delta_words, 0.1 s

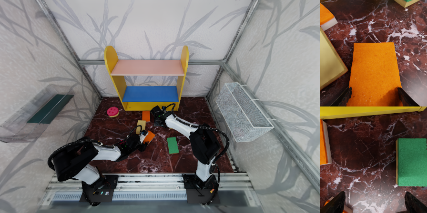R 24 708 422, 4 88 47, 100 0 -8, 88. L -114 785 310, 46 65 60, 79 0 -61, 56. Camera 799, 0 77 64, 100 0 0

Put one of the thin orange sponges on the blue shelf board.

R right 6 up 1 ccw 1 close 1 L left 6 down 3 near 6 tipnear 2 tipleft 2 close 18
